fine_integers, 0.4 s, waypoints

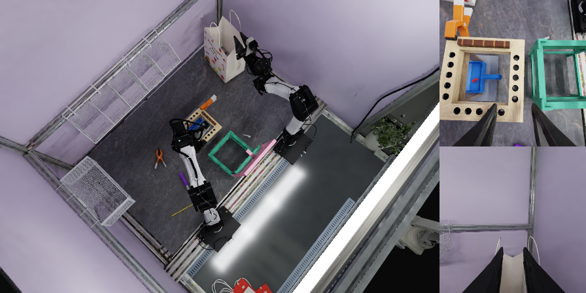R 479 -391 383, 89 -22 39, -25 -97 2, 30. L 325 46 159, -3 -53 -85, -100 1 3, 50. Camera -11 290 1498, 18 -20 -96, -74 -67 0
47856,-39056,38335,16128,-1815,24337,3003,32485,4639,15938,18932,-18961,5124,5046

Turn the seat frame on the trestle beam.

47871,-39073,38307,16133,-1823,24324,3042,31838,4232,17979,18357,-19099,5612,4946
